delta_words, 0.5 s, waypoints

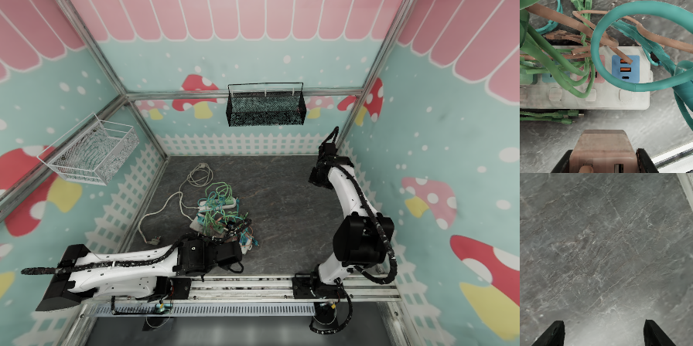R 279 619 451, 17 91 37, 91 -1 -42, 57. L -129 689 172, 16 90 40, 92 1 -40, 40. Camera 795, 0 77 63, 100 0 0

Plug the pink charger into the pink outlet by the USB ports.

R left 1 up 1 away 1 tipaway 0 open 1 L right 5 down 8 away 27 tipaway 0 close 40
